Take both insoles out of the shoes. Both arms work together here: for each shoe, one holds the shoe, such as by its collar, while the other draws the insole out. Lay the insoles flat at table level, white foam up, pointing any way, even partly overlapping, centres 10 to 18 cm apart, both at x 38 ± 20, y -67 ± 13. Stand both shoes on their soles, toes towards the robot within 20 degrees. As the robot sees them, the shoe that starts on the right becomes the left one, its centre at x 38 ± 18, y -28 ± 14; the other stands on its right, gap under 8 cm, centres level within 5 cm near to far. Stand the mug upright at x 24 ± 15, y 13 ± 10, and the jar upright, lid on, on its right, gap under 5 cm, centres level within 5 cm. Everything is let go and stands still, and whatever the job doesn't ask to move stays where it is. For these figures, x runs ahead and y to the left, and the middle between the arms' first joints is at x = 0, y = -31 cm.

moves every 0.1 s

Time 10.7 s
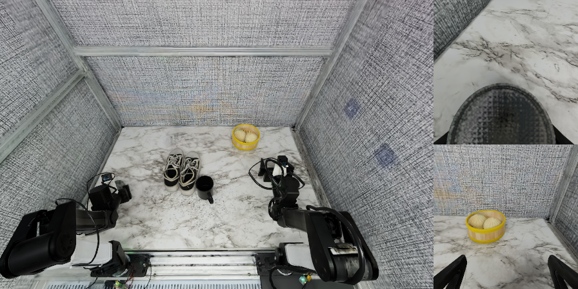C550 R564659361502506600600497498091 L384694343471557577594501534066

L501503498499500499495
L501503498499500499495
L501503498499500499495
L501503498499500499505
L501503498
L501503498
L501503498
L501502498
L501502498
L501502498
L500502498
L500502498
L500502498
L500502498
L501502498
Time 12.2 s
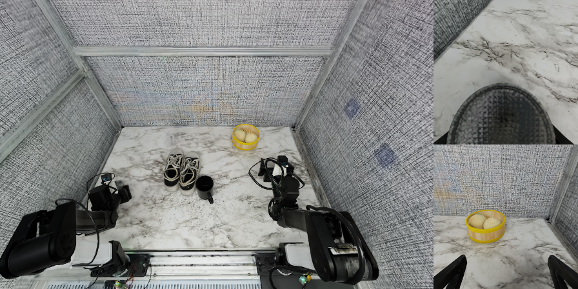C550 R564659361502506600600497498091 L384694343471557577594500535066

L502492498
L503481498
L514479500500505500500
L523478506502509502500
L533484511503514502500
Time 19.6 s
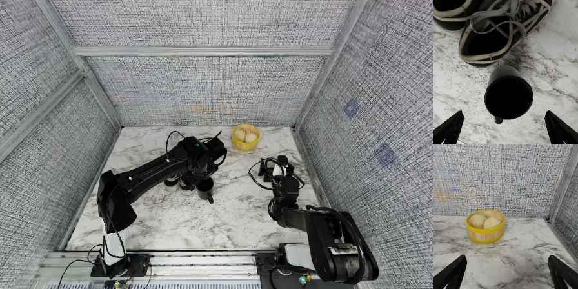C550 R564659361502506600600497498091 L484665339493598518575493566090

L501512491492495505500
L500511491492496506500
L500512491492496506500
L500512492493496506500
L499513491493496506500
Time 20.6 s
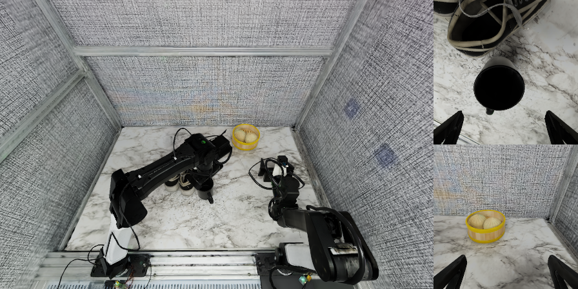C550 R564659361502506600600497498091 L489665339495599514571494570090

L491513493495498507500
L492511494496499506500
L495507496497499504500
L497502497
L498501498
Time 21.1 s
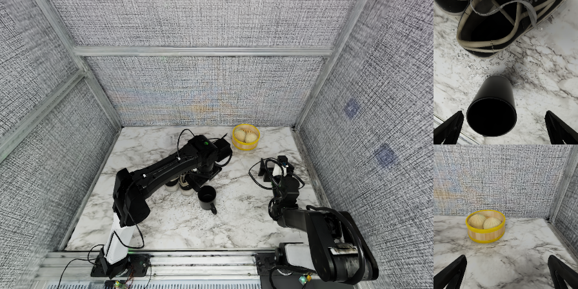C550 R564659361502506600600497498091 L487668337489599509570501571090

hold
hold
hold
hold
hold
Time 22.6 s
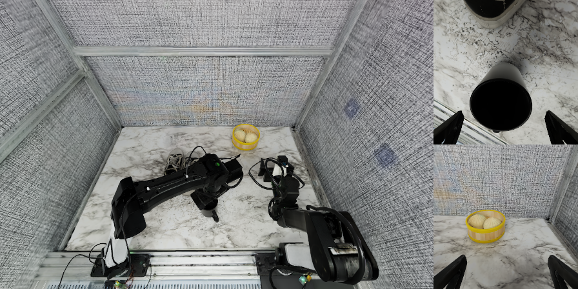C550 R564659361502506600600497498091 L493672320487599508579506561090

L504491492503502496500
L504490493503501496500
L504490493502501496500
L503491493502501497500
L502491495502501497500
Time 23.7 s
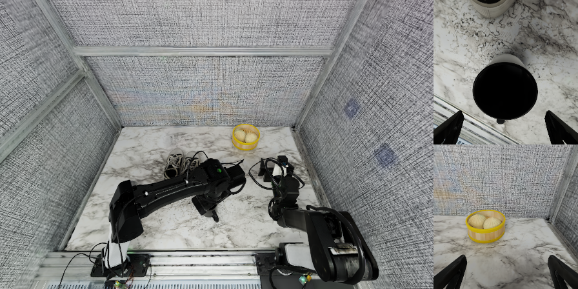C550 R564659361502506600600497498091 L495671316488599510581504559090

L500494501502500497500
hold
L500502501
L501502502
hold
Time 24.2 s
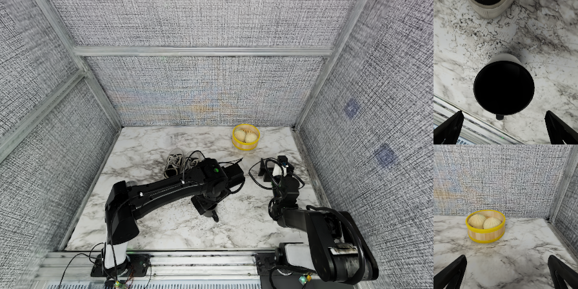C550 R564659361502506600600497498091 L495670316491599511581501559090

hold
hold
L499512501
L498523501499501501500
L498522501
L500520503
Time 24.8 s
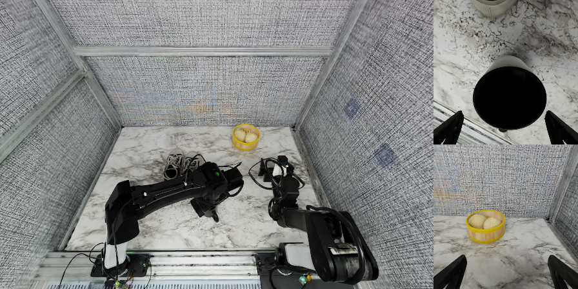C550 R564659361502506600600497498091 L494675316489599510581503559090

L503518505
L501516504
L500514506
L500512507
L498513507
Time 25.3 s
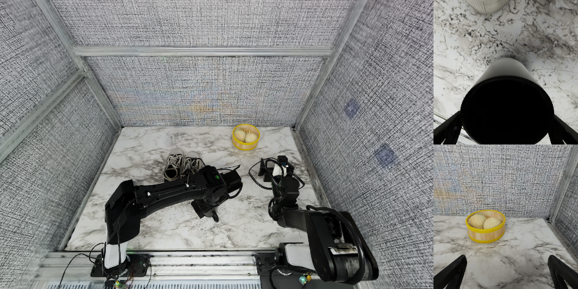C550 R564659361502506600600497498091 L494681317490599511581502559090

L498509506
L498509505
L498509505
L497511505
L497511505
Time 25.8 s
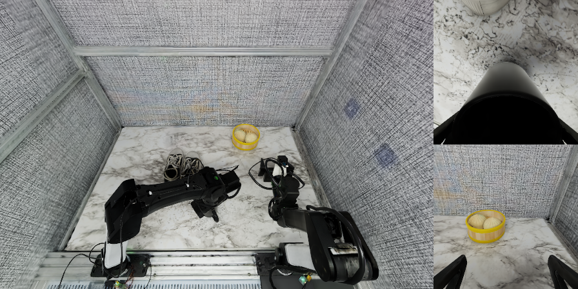C550 R564659361502506600600497498091 L493684318490599511581501559090

L498509505
L498507504
L499505503
L498505503
L498504502
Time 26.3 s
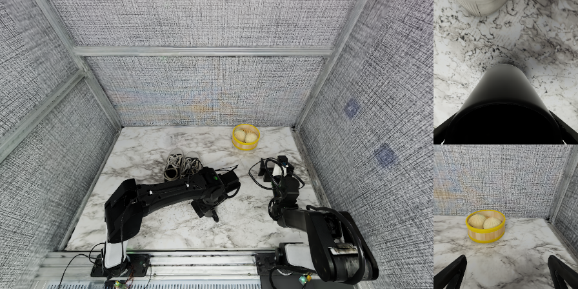C550 R564659361502506600600497498091 L493685318491599511581500559090

L497504502498501501492
L497504501498501501492
L498504500498500501484
L499504498498500501484
L500504497498500501484
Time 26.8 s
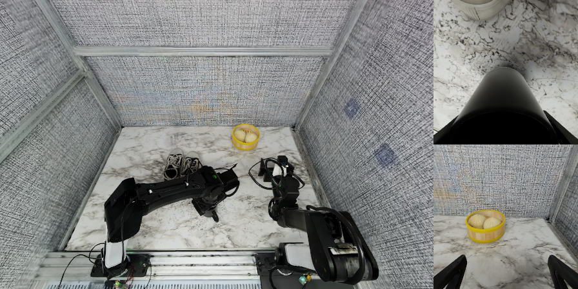C550 R564659361502506600600497498091 L493685319491599511581500558080

L500504498498500501492
L500504498498500501492
L500504498498500501492
L500504498
L500504498
L500504498
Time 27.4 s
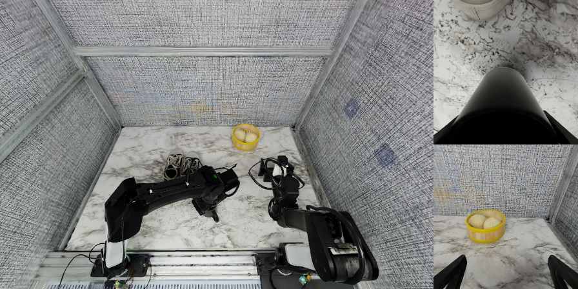C550 R564659361502506600600497498091 L493685319491599511581501558080

L499504498
L499503498
L499503498
L499503499
L499504498
L499503498
L499503498
L499504498
L499503498
L495485499
L491467499
L476456500499501501490
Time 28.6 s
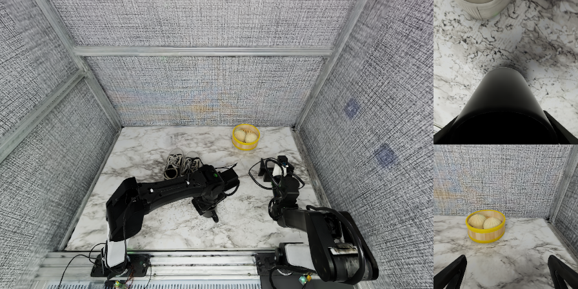C550 R564659361502506600600497498091 L492684319489599508581505558080

L462446502
L455445506504502498490
L452444506506503495490
L452449504506505495490
L466460503506504496490
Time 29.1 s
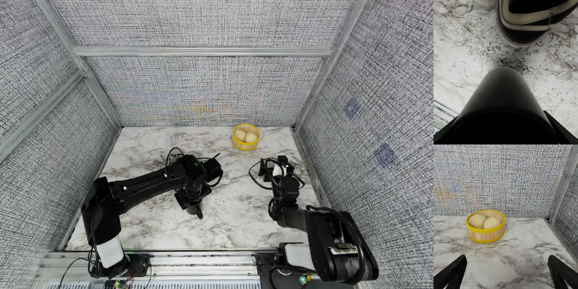C550 R564659361502506600600497498091 L475674320487599504581508557080

L467467505506504496490
L465469506506505496490
L457467507507505496490
L469467508508504495490
L469468507509504495490
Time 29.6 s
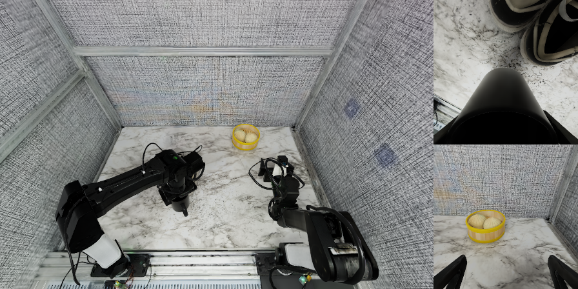C550 R564659361502506600600497498091 L463671322487599503583509555080

L465472508508505496490
L456474509508505496490
L467474509509504496490
L469474509509505496490
L467476510509506496490
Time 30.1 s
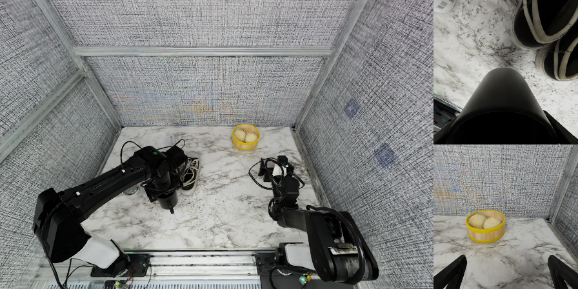C550 R564659361502506600600497498091 L449668324489599502585508553080

L458478511508505497490
L467478510509504497490
L470477510510506497490
L467478510510507497490
L459478511510506498490
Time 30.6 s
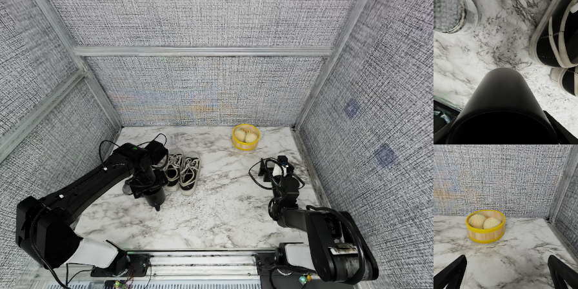C550 R564659361502506600600497498091 L434667327491600501586508551080

L468478510511505498490
L470479511511506499490
L467480511510507499490
L459480514510506499490
L468480512511505500490
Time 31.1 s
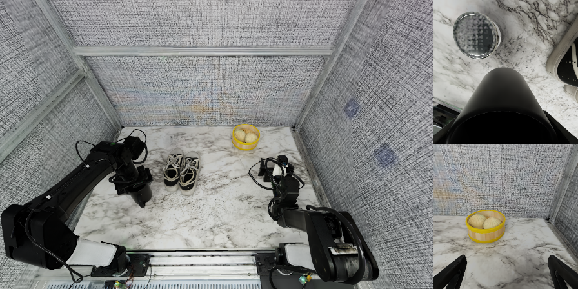C550 R564659361502506600600497498091 L419666329492600500587507550080

L470479512512507500490
L468479514512507500490
L459479517512506500490
L467479515512505501490
L469479518513506502490
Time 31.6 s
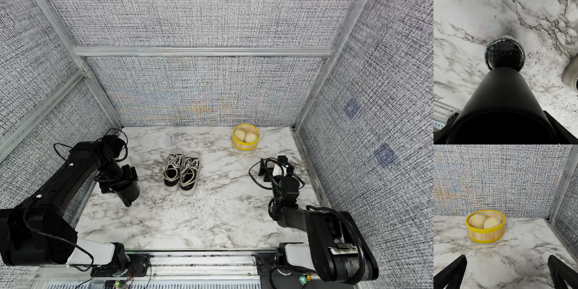C550 R564659361502506600600497498091 L406667330494600500588505547080

L467479521513507502490
L459479525513506502490
L466479523512505503490
L467480524512506504490
L466481523512506504490
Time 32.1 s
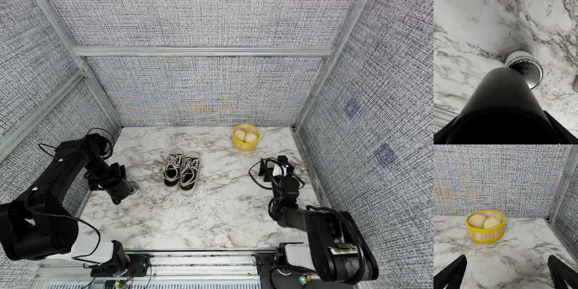C550 R564659361502506600600497498091 L394667334497600500590502543080

L462482523512505504490
L466481521512503505490
L473483520512504505490
L478486518512504505490
L479488517511502506490
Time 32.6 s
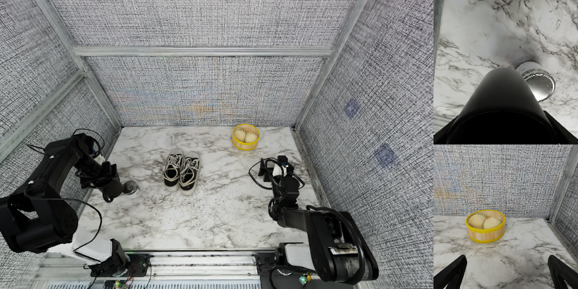C550 R564659361502506600600497498091 L385669336500600502591499541080

L479489517511501506490
L481490517510501507490
L482491515509501507490
L481492516509500507490
L480494517509500507490
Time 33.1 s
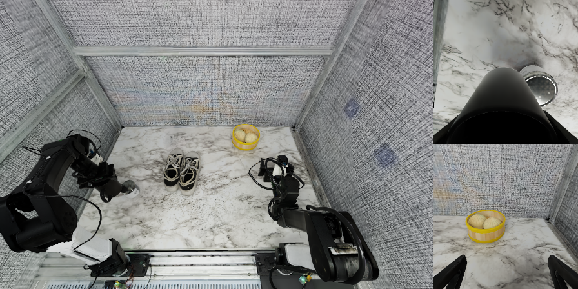C550 R564659361502506600600497498091 L382669337501600504592497540080

L479495517508499508490
L481495517508500508490
L482494517508499509490
L484494516508499509490
L485494515508499509490
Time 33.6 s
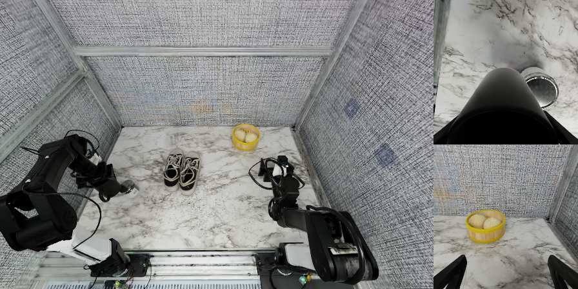C550 R564659361502506600600497498091 L381670337502600505592497539080

L485494515508499508490
L485494515508499508490
L486494514507499508490
L488494513507499507490
L492494510505499505490
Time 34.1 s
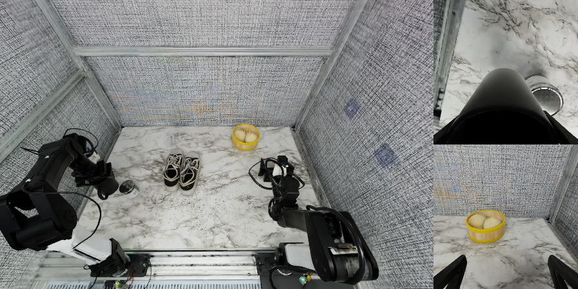C550 R564659361502506600600497498091 L377670340496600508592500540080

L497493505504500503490
L501491501
L503492499
L503492498
L502492498
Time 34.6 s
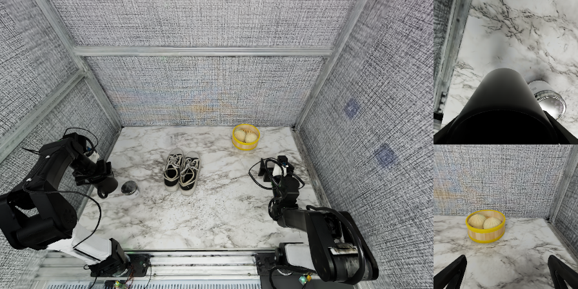C550 R564659361502506600600497498091 L376670341494599510592502540080

L502492498
L503494498
L502496499
hold
hold
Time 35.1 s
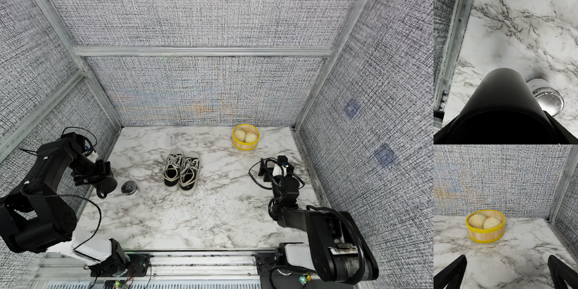C550 R564659361502506600600497498091 L376668340494599511592502540080

hold
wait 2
L499513503
L498524504
L497532504
L497529503
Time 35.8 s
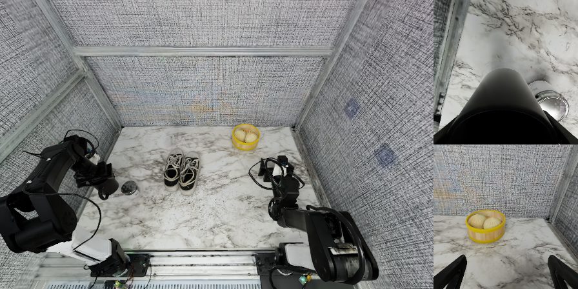C550 R564659361502506600600497498091 L376673340494599511592502540080

L497527505
L497525506
L498527505
L498526503
L499523503
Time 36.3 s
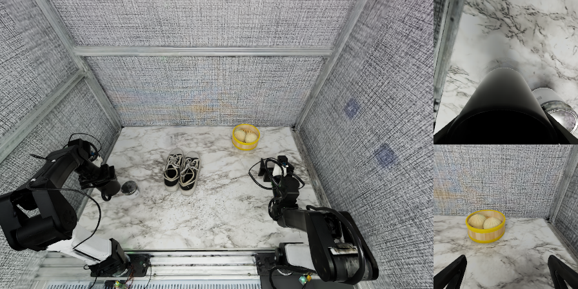C550 R564659361502506600600497498091 L376678341493599512592502540080

L499521502
L499521502
L499522500
L500521500
L500518499
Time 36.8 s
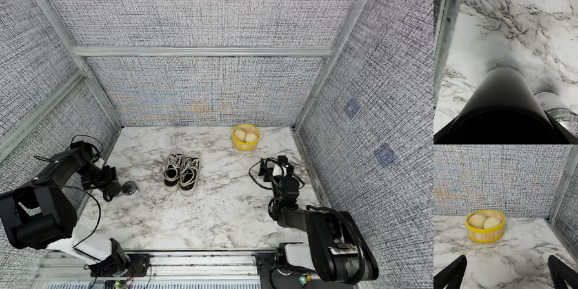C550 R564659361502506600600497498091 L376681342493599513592502540080

L500515500
L500513500498500499514
L500514499498500499511
L500514499498500498509
L501514498497500498500
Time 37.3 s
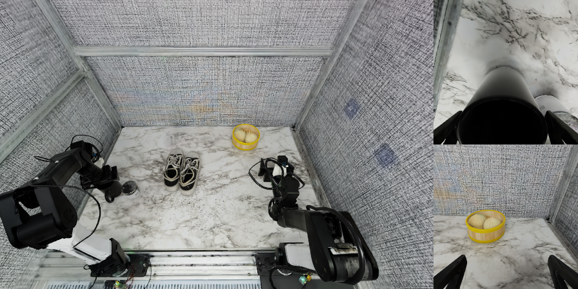C550 R564659361502506600600497498091 L375681343492599514592502540090

L502514496496500498500
L502512495497500498500
L502507495
L501503498
hold
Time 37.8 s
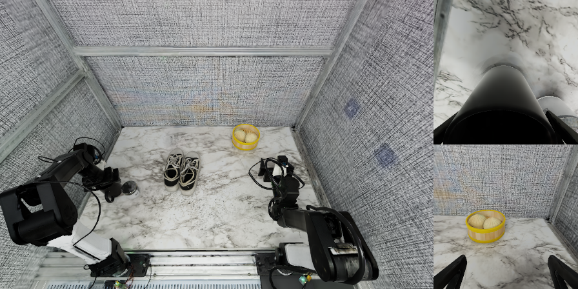C550 R564659361502506600600497498091 L376685342494599511592501540090

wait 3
L500481499
L501462499
L511451502
L523448503
L537460500
L547472498
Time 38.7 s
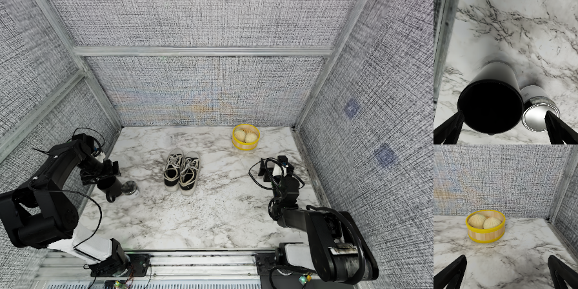C550 R564659361502506600600497498091 L382673344495599512593501538090

L548480498
L533484498500496501500
L531486499500494502495
L533487501500494503500
L539486503501494504500
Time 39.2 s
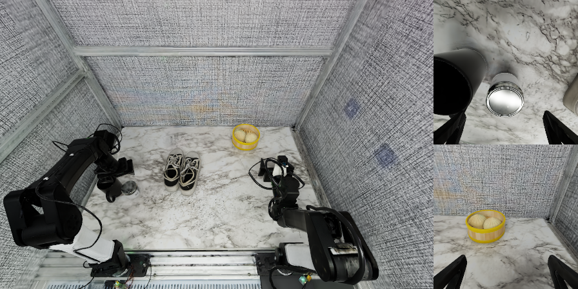C550 R564659361502506600600497498091 L397671345496599509593500538086

L531486503501495503500
L528486504502494504491
L529488506501493504491
L536490508501493505495
L530492507500495504500
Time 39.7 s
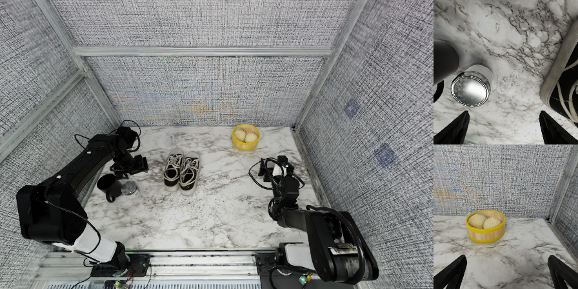C550 R564659361502506600600497498091 L415670347495599510593501538077

L528495506499494504491
L529495505499493505491
L534494507499493505495
L530494505500495504500
L523494504500494504491
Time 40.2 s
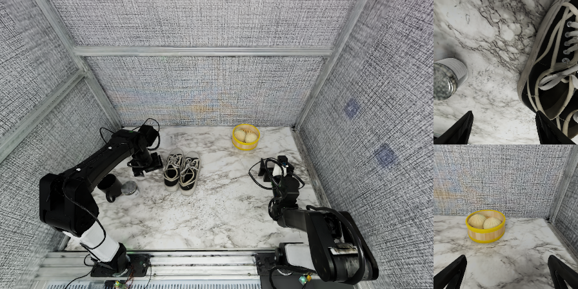C550 R564659361502506600600497498091 L429670350493599508592503540067

L518494502499494505491
L516494503500495505494
L516495502500496505500
L512495500500496504500
L508494501500496504500
